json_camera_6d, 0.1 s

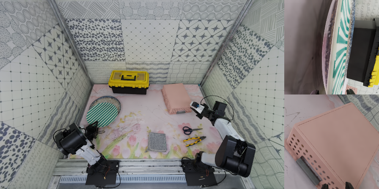R 374 94 862, -47 -27 84, 55 -83 4, 20. L -350 231 900, 16 -51 85, 7 -85 -52, 28. Camera 882, 1 -63 -77
{"right": {"position": [0.374, 0.094, 0.862], "rotation": [-0.686, -0.483, -0.544, 0.553, -0.832, 0.043], "gripper": 0.020}, "left": {"position": [-0.350, 0.231, 0.900], "rotation": [-0.985, -0.140, 0.096, 0.070, -0.849, -0.523], "gripper": 0.028}}

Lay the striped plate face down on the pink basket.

{"right": {"position": [0.383, 0.073, 0.835], "rotation": [-0.349, -0.841, -0.413, 0.840, -0.476, 0.260], "gripper": 0.020}, "left": {"position": [-0.350, 0.232, 0.901], "rotation": [-0.986, -0.137, 0.096, 0.067, -0.850, -0.523], "gripper": 0.028}}
